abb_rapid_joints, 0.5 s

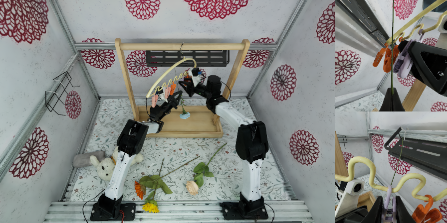R joints 17 123 103 17 -37 -2, 563 -28 323, 59 81 -2, 81 -59 4, 20. L joints -24 143 94 77 23 -47, 550 -22 251, 57 -70 44, -79 -32 52, 1. Camera -122 59 891, 64 -1 -77, -1 -100 0
T_ROB_R: MoveAbsJ [16.5,123.1,103.3,16.9,-37.3,-2.3], vmax, fine, tool0;
T_ROB_R: g_MoveTo 20.1;
T_ROB_L: MoveAbsJ [-24.4,143.3,93.6,77.3,23.1,-46.7], vmax, fine, tool0;
T_ROB_L: g_MoveTo 1.2;

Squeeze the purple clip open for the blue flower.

T_ROB_R: MoveAbsJ [16.6,123.1,103.3,16.8,-37.3,-2.3], vmax, fine, tool0;
T_ROB_R: g_MoveTo 17.4;
T_ROB_L: MoveAbsJ [-25.4,143.0,95.6,74.8,22.0,-46.1], vmax, fine, tool0;
T_ROB_L: g_MoveTo 0.0;
